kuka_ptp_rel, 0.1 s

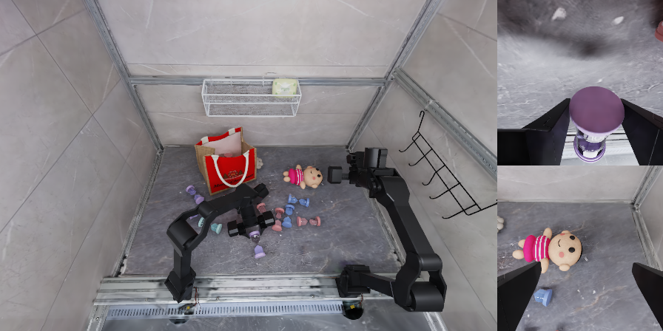R joints -1 71 73 -45 1 0, 353 -314 271, 74 -3 -67, -2 -100 1, 86. L joints -44 107 75 -62 21 -55, 186 38 55, -30 -21 -93, 22 -96 15, 40. Camera -122 81 885, 63 -2 -77, -1 -100 2

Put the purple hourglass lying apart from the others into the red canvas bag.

L: PTP_REL {A1 0.66, A2 -0.71, A3 2.91, A4 1.19, A5 -0.38, A6 0.64}
L: GRIP(33.5)
